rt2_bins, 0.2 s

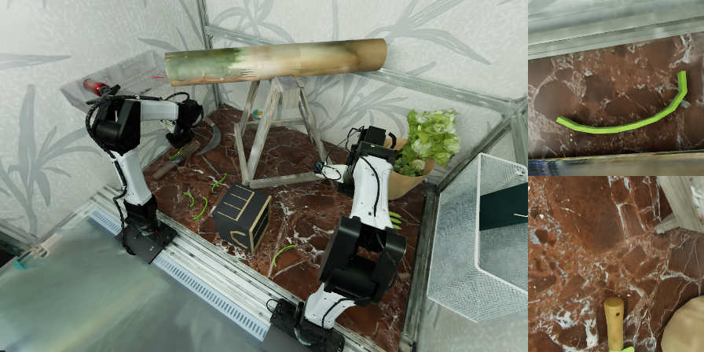R 387 -240 192, 36 12 -92, 92 11 38, 18. L 327 455 81, 1 50 -87, 99 -15 -7, 22. Camera -117 -236 782, 54 32 -78, 51 -86 0

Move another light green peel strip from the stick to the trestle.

0 89 142 115 131 132 162 202 141 138 125 130 129 133 195
